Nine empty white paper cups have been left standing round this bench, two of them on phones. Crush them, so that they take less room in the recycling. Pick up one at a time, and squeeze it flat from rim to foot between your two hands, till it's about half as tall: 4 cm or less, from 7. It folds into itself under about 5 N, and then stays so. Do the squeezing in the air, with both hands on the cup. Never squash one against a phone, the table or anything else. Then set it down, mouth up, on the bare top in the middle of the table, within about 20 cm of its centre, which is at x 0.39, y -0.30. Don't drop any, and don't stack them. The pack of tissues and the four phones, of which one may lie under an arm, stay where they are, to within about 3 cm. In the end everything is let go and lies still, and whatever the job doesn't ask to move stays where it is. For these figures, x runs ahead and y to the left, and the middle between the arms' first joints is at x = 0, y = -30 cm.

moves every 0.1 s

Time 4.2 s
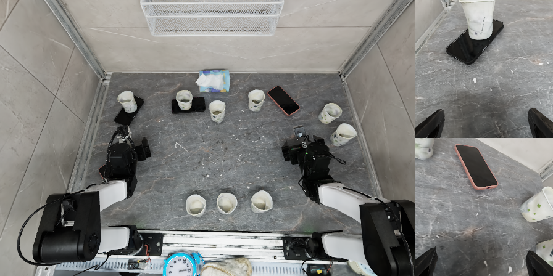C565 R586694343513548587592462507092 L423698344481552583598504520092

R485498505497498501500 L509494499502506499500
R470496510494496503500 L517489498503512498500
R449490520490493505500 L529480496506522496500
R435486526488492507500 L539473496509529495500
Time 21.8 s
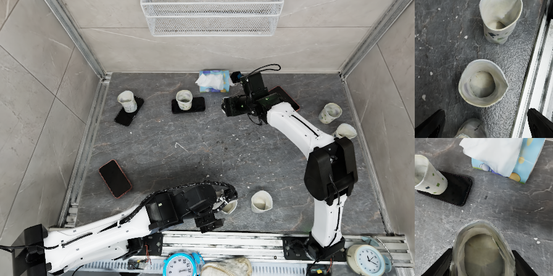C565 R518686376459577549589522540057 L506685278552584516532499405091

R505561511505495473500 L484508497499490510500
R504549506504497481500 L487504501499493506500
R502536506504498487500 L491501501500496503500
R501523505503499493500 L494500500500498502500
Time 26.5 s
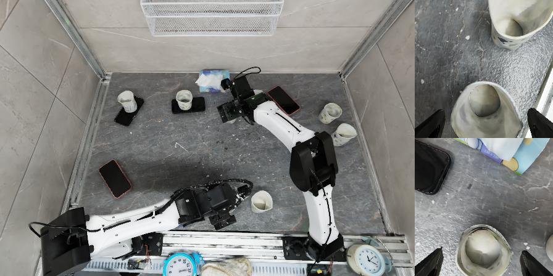C565 R519696378476585548589500545079 L514694282544588518538501407090

R500466500503500502500 L505503503500499499495
R501467500503500502500 L504502502
R500465500503500502500 L504502502500499499490
R500465500503500502500 L504502502500499499490
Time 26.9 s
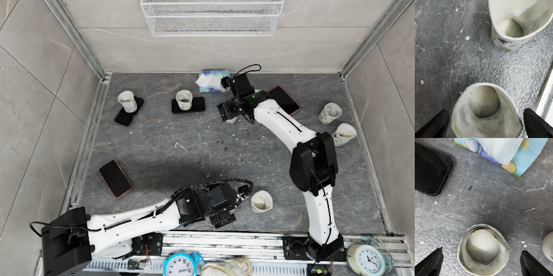C565 R519693378476585547589500545079 L515694282544588519538501407080

R500466499503500502500 L504502502500499499494
R501470499503500502500 L503500502500499499475
R501474498503500502500 L502497501500500499475
R501474499503500502500 L501496501500500500486
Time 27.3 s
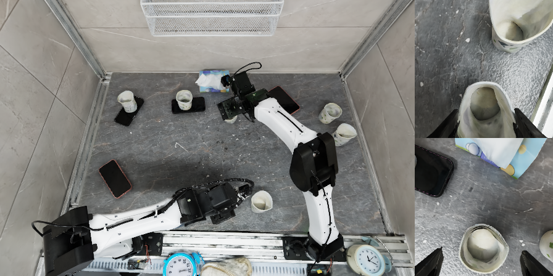C565 R519692378476585547589500545079 L516694282544588519538500408059

R501473499504500502500 L500498501500500500494
R501473499504500502500 L499499500500500500494
R500475500504500502500 L497502499500500501494
R500484500 L497502499500500501504
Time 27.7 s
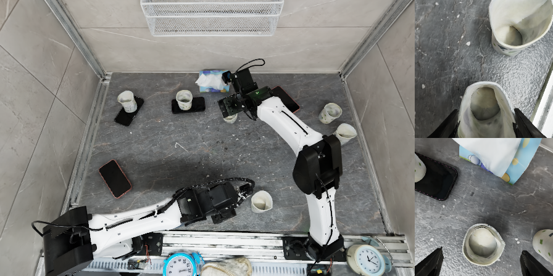C565 R519685378475583550589500545079 L516693282545587519538500408058

R500497500 L497502499
R500505500 L497502500
R500507500 L497502499
R500506500 L497502499
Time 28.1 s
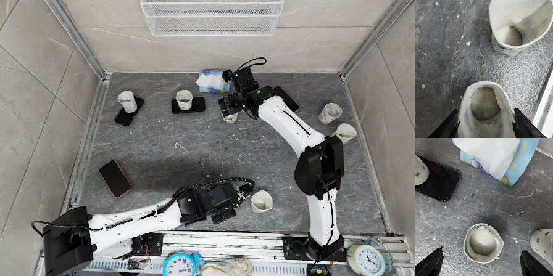C565 R519683378474582551589500545079 L516693282545587519538501408058

R500506501 L497502500
R500506501 L497502500
R500506501 L497502499
R500505501 L497502499
R500505501 L497502499
R500505501 L498502499
R500505501 L498501499
R500505501
R500505501
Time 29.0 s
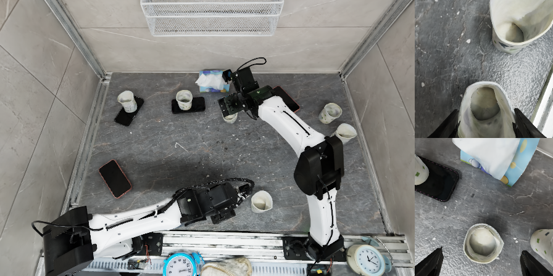C565 R519684378474582550589500545079 L516694282544588519538501408058

R500504501
R500503501
hold
hold
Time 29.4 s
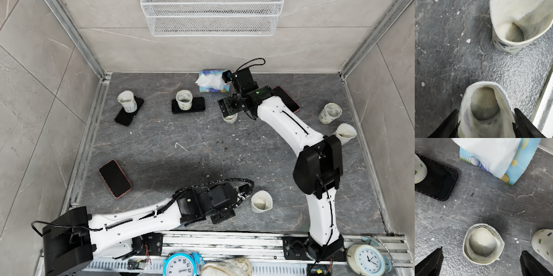C565 R519685378475583550589500545079 L516694282544588519538501408058

hold
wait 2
R500487497501498501489 L500489501498498498500
R501475495502497503489 L500478501496497496500
R503466483505491508482 L498461508492492489500
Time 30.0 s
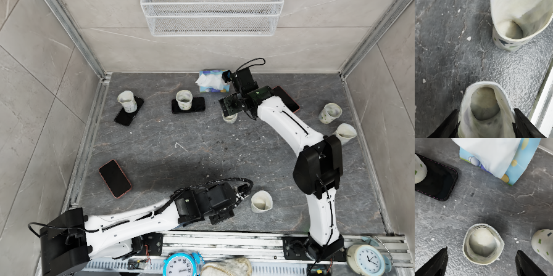C565 R519685378474583550589500546067 L514692282544588519540499408058

R505458470508486513488 L499445516488488483500
R506455459512480518482 L496446529484483476500
R504452461516477523488 L494454533481482473500
R499456464519475526482 L492468535479483472500
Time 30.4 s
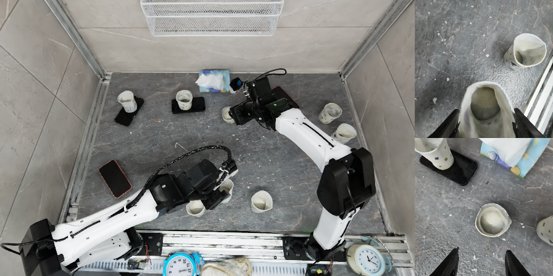C565 R523679366460578549583508556047 L511678291556581519554482418058

R496464463520474526487 L494475534478484470500
R494467461520472526481 L495478534479485468500
R494465459520472526488 L496476534480485466500
R494461458521471527482 L498471536482485465500
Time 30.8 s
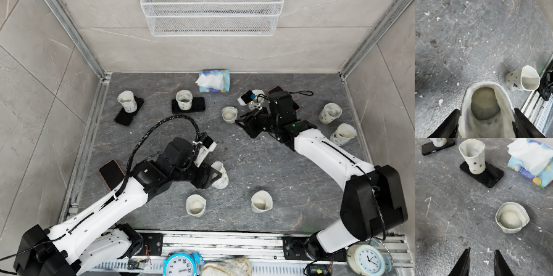C565 R526676353433558546565517574020 L504674306571567519564448444058

R496460455522471527488 L499468538483485464500
R493462455522471526493 L498467539483486464500
R492464455521471526500 L497469541483485464500
R486465460521471525500 L495471542483485465500
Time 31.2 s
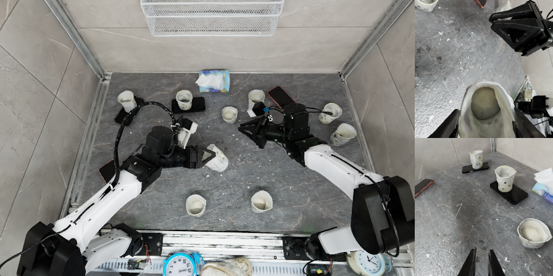C565 R525671343413534536543517589011 L500669319583548527555422470058

R484467464520471525500 L493470543484485465500
R481469471519474523500 L492468543486486467500
R480479476515476520500 L492468541488487469500
R482487480510480516500 L494470534491490474500
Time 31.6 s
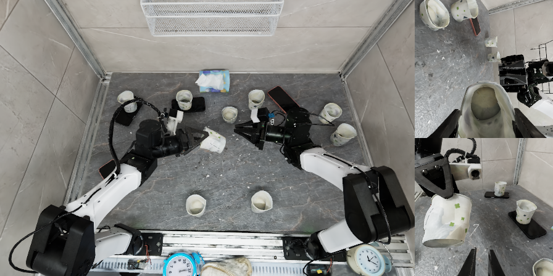C565 R520665339403510520521507598011 L496664333587531538535406496058

R484489482508483513500 L494473528493492478500
R489489483506487509500 L497479517497496485500
R494489486504491505500 L499484510500500490500
R498491489502494503500 L501488504502502494500
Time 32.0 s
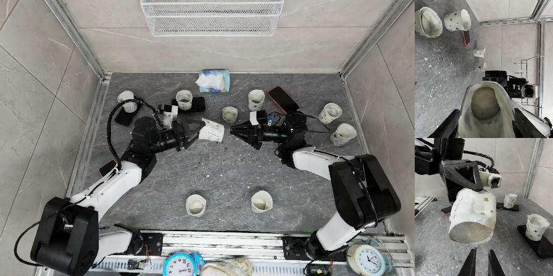C565 R517663337401501511511502599011 L495660338588522543522403505058

R498494491501496502500 L501492503503502496500
R498496492500497501500 L501494503503502497500
R499498493 L501494503503502497500
R499500494 L501496502503502498500
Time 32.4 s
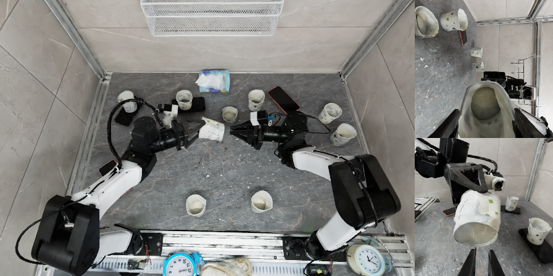C565 R516662336400500509509501600011 L495659338589520542520402504058

R499500495 L500496501503502499500
R500500496 L500496501
R500500497 L500497501
R501500498
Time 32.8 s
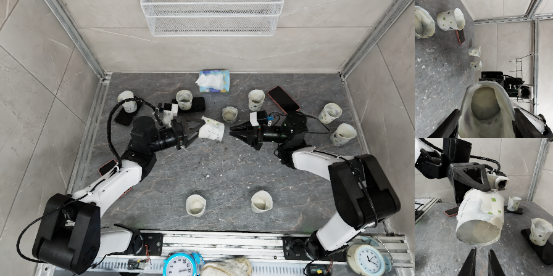C565 R516662336400500508508502600011 L495658338589518541519402503058

hold
hold
hold
R501498500
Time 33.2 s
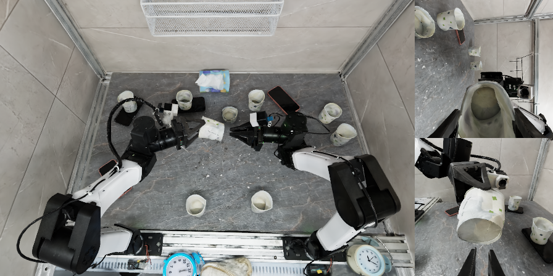C565 R516662335400500508508502600011 L495658338589518541519402502058

R500498500
hold
hold
hold
